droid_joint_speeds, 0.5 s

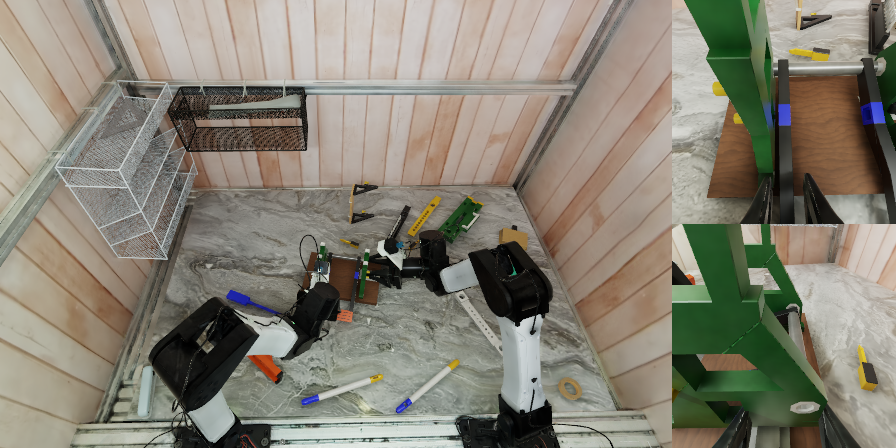R joints 16 127 60 37 -59 -27, 411 -38 37, 19 95 -26, 98 -20 0, 48. L joints -43 97 33 26 -25 -19, 340 90 42, 81 -17 -56, -20 -98 1, 23. Camera -123 71 887, 63 -2 -78, -2 -100 0

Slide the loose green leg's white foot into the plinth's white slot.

[0.02, 0.02, 0.02, 0.02, 0.02, 0.02, 0.82, 0.00, 0.00, 0.00, 0.00, 0.00, 0.00, 0.76]
